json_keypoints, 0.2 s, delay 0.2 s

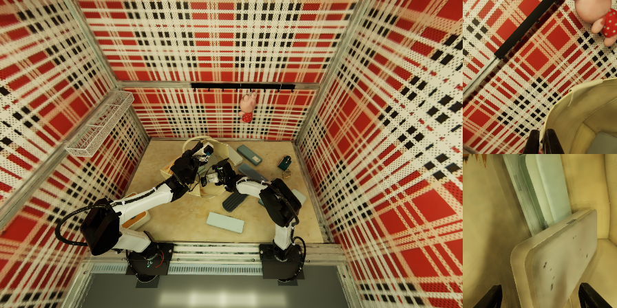R 388 29 113, 63 51 -58, 61 14 78, 62. L 396 85 338, 99 -15 7, -6 -71 -71, 5. Camera -121 -65 895, 64 0 -77, 1 -100 1
{"right": {"points": [312.2, -32.8, 182.9, 363.4, 23.2, 81.3, 412.8, 34.5, 145.3]}, "left": {"points": [277.9, 102.7, 329.0, 395.5, 76.0, 329.1, 396.9, 93.3, 346.5]}}

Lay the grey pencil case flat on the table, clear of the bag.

{"right": {"points": [299.7, 8.1, 156.3, 371.7, 43.0, 57.9, 415.2, 51.8, 127.3]}, "left": {"points": [277.0, 99.7, 323.9, 394.4, 72.8, 323.3, 395.9, 86.8, 337.6]}}
